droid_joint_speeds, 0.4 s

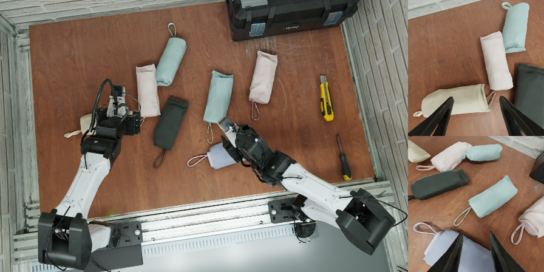R joints 41 69 27 -2 9 1, 258 -113 89, 62 35 -70, 57 -82 9, 46. L joints -17 86 51 -18 -7 -1, 368 210 109, 60 -6 -80, -21 -97 -8, 78. Camera 67 4 1193, 17 -3 -98, -15 -99 1

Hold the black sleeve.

[0.42, 0.21, 0.31, -0.30, -0.02, 0.10, 0.52, -0.23, 0.36, 0.57, -0.62, 0.03, -0.08, 0.18]
